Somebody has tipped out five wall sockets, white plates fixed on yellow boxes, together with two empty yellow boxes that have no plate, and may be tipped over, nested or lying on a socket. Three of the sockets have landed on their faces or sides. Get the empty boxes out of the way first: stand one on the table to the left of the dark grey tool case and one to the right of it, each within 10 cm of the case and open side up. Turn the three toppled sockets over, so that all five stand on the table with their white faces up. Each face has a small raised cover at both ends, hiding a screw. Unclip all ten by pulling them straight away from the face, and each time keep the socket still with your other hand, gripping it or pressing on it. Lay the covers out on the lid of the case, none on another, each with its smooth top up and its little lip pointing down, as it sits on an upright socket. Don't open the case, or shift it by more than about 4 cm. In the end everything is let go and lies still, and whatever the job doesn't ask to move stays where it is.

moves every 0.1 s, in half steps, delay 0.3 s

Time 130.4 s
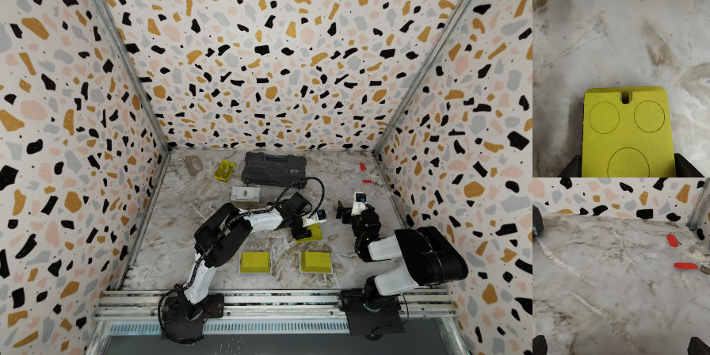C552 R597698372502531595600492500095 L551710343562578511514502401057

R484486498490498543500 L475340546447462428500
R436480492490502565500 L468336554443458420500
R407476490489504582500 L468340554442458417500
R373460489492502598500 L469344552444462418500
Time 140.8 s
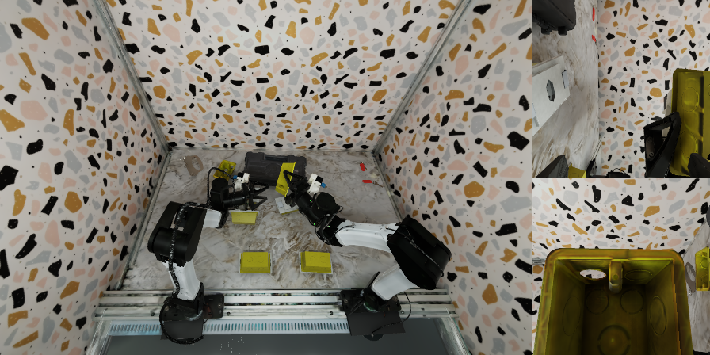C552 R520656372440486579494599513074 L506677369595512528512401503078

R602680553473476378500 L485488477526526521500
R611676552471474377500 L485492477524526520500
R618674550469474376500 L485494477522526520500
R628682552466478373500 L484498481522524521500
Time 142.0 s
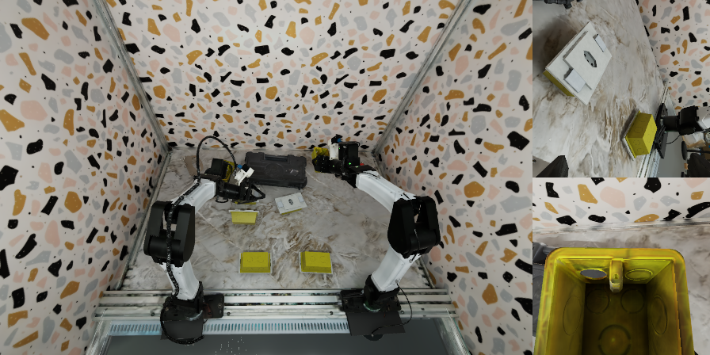C552 R566679412468561572595526520074 L500679363589545502543419460078

R532666485474502479500 L450536470544566573500
R527666474474504485500 L452532470545568576500
R526670465470504488500 L449526478549566577500
R525656463468504489500 L448526490552564576500
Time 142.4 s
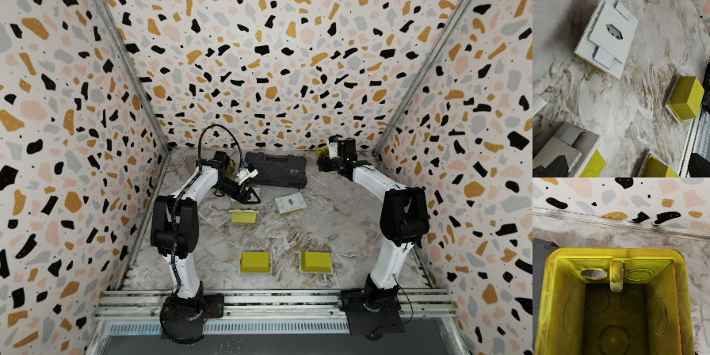C552 R573687419480566572597504523074 L495682362572570495550444434078

R525642458468504489500 L449524499556562576500
R521622457467502491500 L452510503557560574500
R516612453464500494500 L455504500556558571500
R516604455466500493522 L462500498547548561500
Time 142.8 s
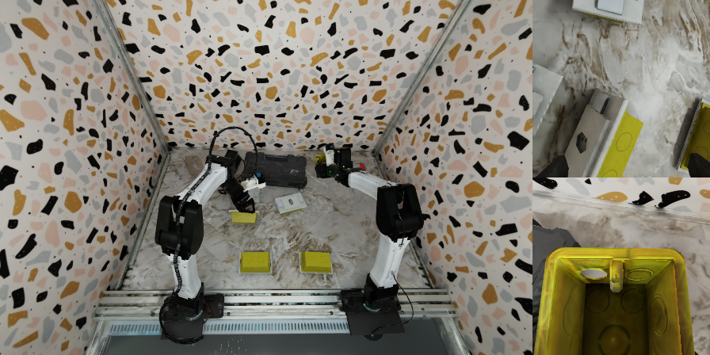C552 R573698419481568571597503523074 L490689358540591495537478410078

R518602455466502493522 L467500498542540553500
R520604454466502493514 L475500497528528537500
R520602454466502493500 L483502495518518524500
R527586448463504490500 L489496502512508513500
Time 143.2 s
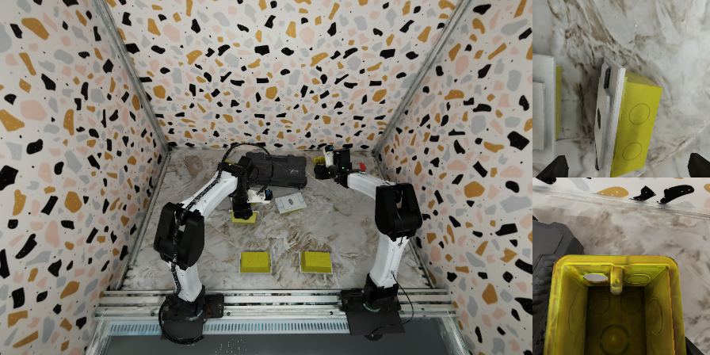C552 R573700419480568570597504524087 L486693354510599509510508401078

R533570442462508487500 L492490503510504506500
R532538441465506486500 L496484505509502504500
R526502446470506488500 L499484504508502501500
R517484457477502493500 L499484502506500500500
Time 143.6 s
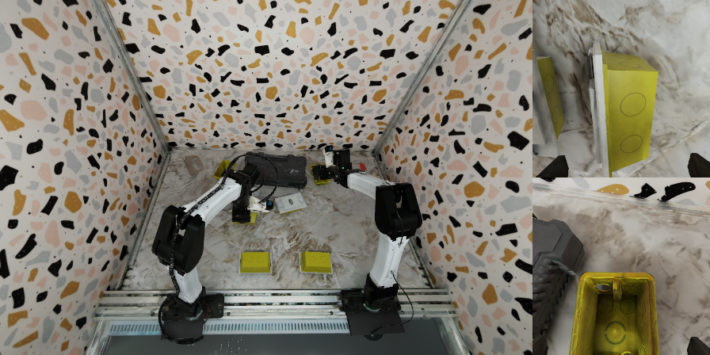C552 R574701418480570569597504524094 L484696353499599514499514401078

R510470469486500499500 L500484500506500500500
R509488471486500499500 L500486500
R511514468482500497500 L500492500
R511530466480500496500
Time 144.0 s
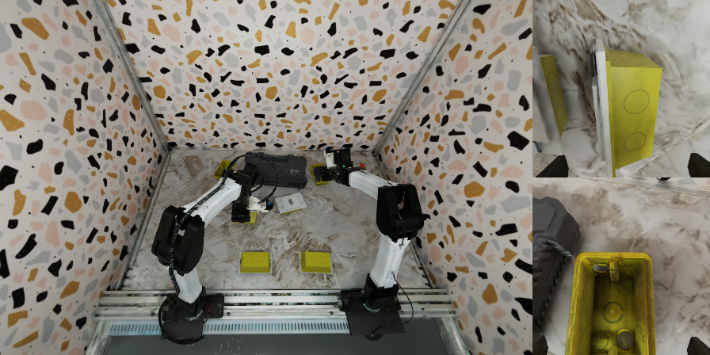C552 R575699415482574565597503523094 L483695353499599516498516401078

R513530466481502495500
R512528468483502495500
R514528469483502495500
R514526471483502495500
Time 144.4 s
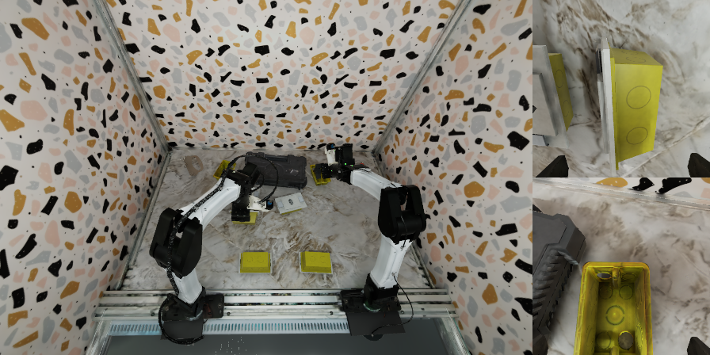C552 R574696416481573565597504523094 L483694353499598518497518402078

R510522474486500497500
R507516481489500496500
R503510488494500498500
R501506492
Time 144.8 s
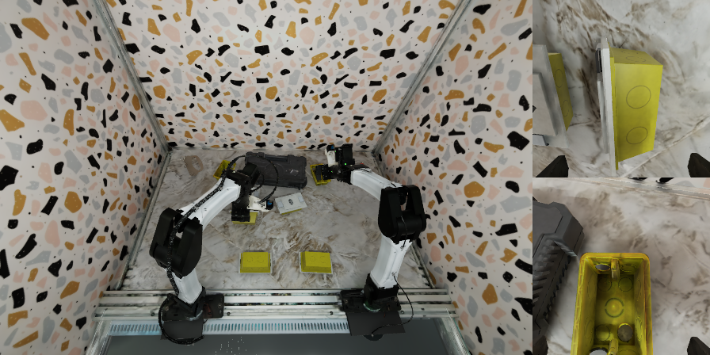C552 R575698414482576562597504523094 L483694353498598518497518402078

hold
hold
hold
R500504500
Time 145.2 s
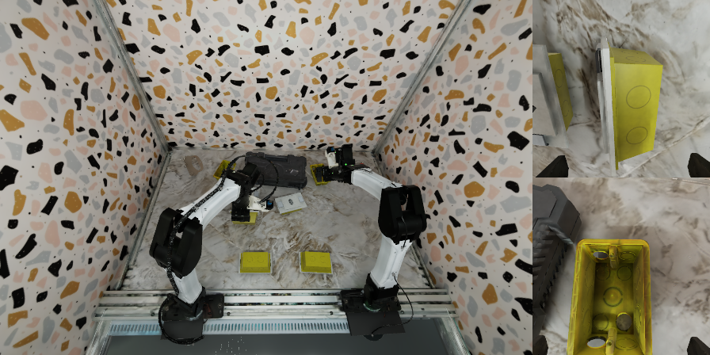C552 R576699412483578560597504523094 L483694353498598518497518402078

hold
hold
hold
L503518508
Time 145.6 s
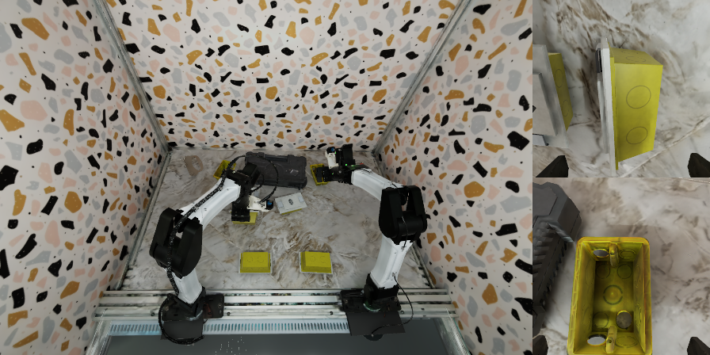C552 R576699411483579559597504523094 L483694353498598518498518402078

L505534515503500499500
L505552519
L505564519503502499500
L505566519
L503564519
L500554515502502501500
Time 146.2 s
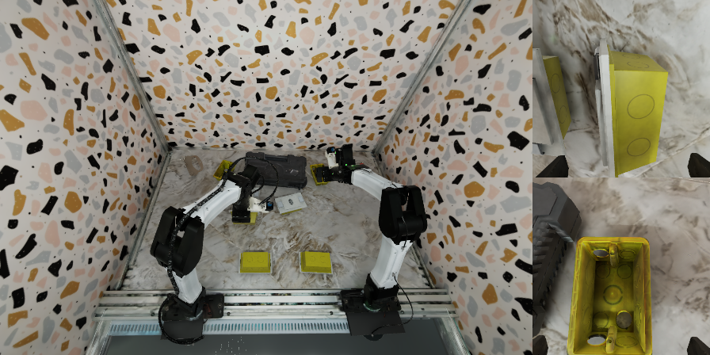C552 R576699411483579559597504523094 L484698354499598518498518402078

L497546507497502501500
L499524508499502502500
L502508507502504501500
L502502507
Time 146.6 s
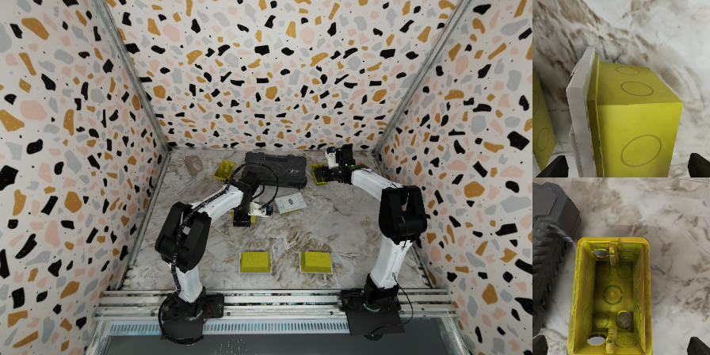C552 R576699411483579559597504523094 L484707354498598518498518402078

L498502506
L497502503500502500494
L497502503500502500494
L497502503500502500488
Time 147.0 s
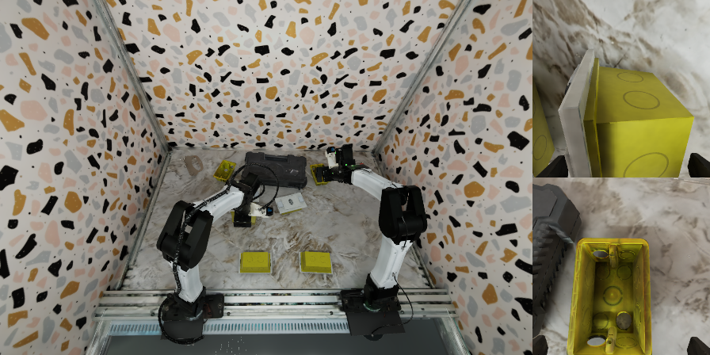C552 R576699412483578560597504523094 L484709355499598518498518402078

L497502503500502500488
L499502502500502500488
L500502500499502502488
L498502499499502502488
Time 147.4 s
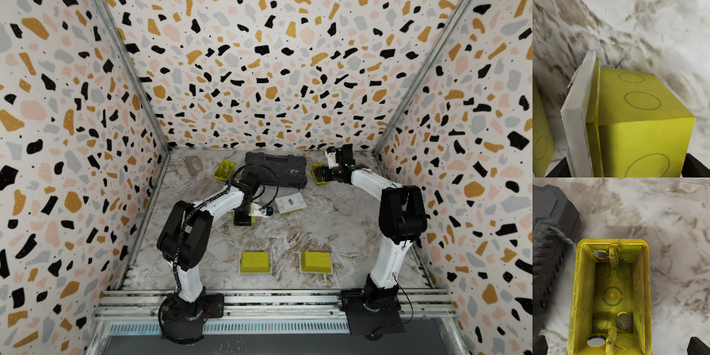C552 R576699412483578560597504523094 L484709355499598518498518402066

L498502499499502502488
L500502500500500500488
L500502500500500500494
L500502500500500500494
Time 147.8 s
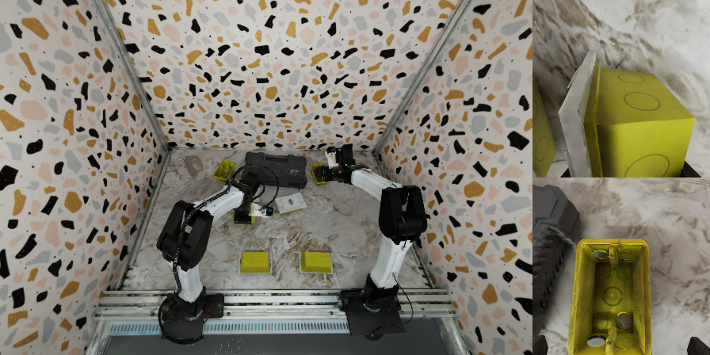C552 R576699412483578560597504523094 L484709355499598519497519402054

L500502500500500500494
L500502500500500500504
hold
hold
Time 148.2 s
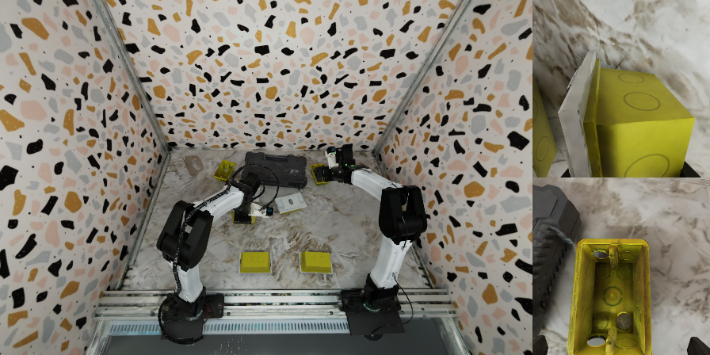C552 R576699412483578560597504523094 L484709355499598519496519402053

L494478493497498503500
L490452487496496505500
L502412490513492505500
L517376500531490503500
L547360512556484498500
L572362520574482492500
L597394510580478488500
L610424500582476487500
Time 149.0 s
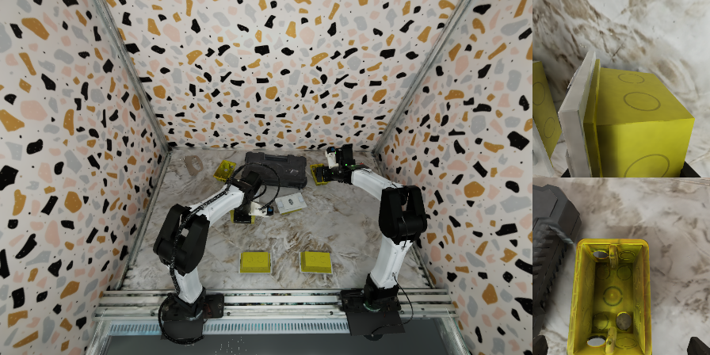C552 R576699412483578560597504523094 L485701353495597523497523403053

L617454492579478486500
L618464495579478484500
L604488504576478481500
L590516505573480479500
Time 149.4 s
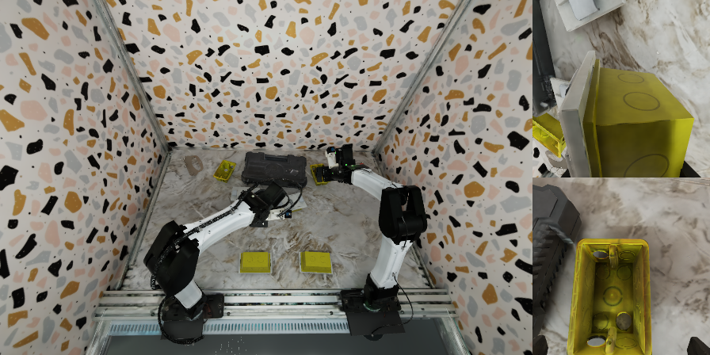C552 R576699412483578560597504523094 L502691350496585553496553415053

L561544504556484483500
L545550505544486485500
L530538512532488485500
L521530512521490485500
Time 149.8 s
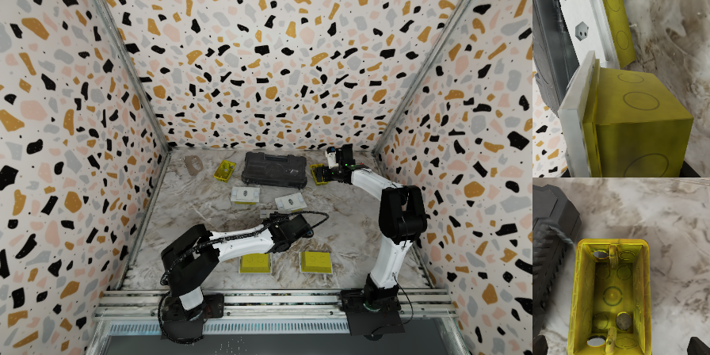C552 R576699412483578560597504523094 L517698344497566575496575434053

L510518513516492487500
L506512511513492490500
L503508508509494493500
L502508505505494493500
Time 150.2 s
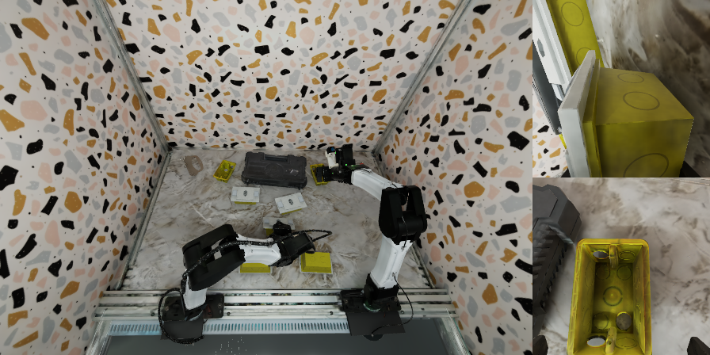C552 R576699412483578560597504523094 L520710343496559581495580441053

L501506503502496494523
L502506501501496496523
L502504501501496496515
L506498502503496493500
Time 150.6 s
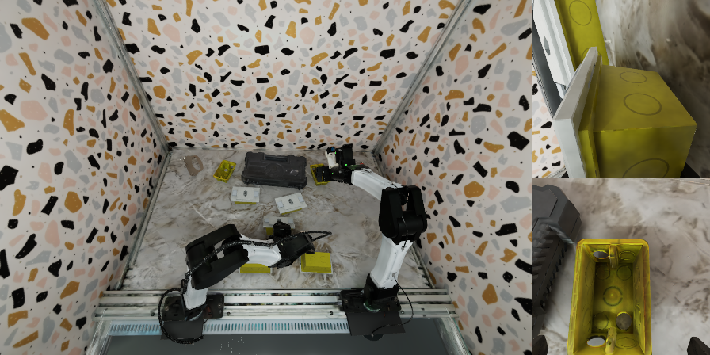C552 R576699412483578560597504523094 L520711345495556583498583444057

L506494502503496493500
L506494502503498493500
L506494502502498494500
L505494504
